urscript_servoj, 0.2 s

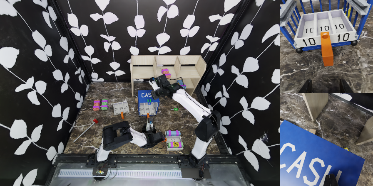R joints 33 105 101 -49 1 1, 409 -48 221, 52 31 -80, 52 -86 0, 2. L joints -74 113 52 4 -61 -48, 248 -12 34, 90 1 -43, -3 -100 -9, 41. Camera -134 55 883, 64 0 -77, 1 -100 1
servoj([0.5846, 1.8290, 1.7651, -0.8547, 0.0173, 0.0100]) # right
rq_move(250) # right
servoj([-1.2905, 1.9768, 0.9038, 0.0663, -1.0599, -0.8461]) # left
rq_move(144) # left

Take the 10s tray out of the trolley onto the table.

servoj([0.5857, 1.8422, 1.7746, -0.8786, 0.0170, 0.0147]) # right
rq_move(249) # right
servoj([-1.2752, 1.9841, 0.9766, 0.0072, -1.1273, -0.9315]) # left
rq_move(143) # left
